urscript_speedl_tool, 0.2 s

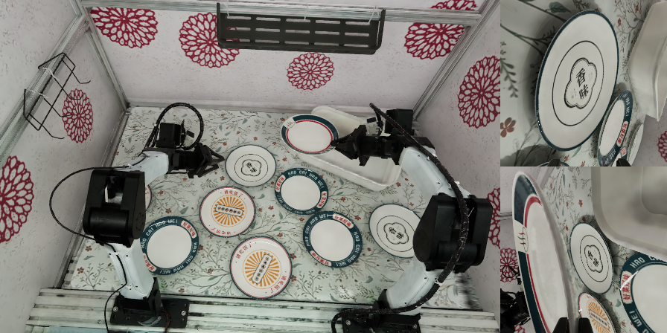R 268 714 560, -70 53 47, 43 85 -32, 4. L -92 807 554, 76 56 33, 53 -83 20, 34. Camera 900, 1 83 56, 100 -2 0

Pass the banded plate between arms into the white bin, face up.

speedl(in_tool([0.121, 0.041, -0.063, -0.11, 0.18, 0.13]), a=5) # right
rq_move(255) # right
speedl(in_tool([-0.003, 0.006, -0.002, 0.00, -0.01, 0.01]), a=5) # left
rq_move(167) # left
